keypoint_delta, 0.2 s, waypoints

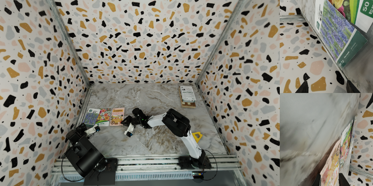R -120 871 412, -86 50 8, -50 -87 5, 24. L -404 835 364, -31 46 83, 16 89 -43, 50. Camera 902, 1 76 64, 100 -2 0

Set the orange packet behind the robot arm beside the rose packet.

R505498503513518495494491497 L500501500501502498500502498
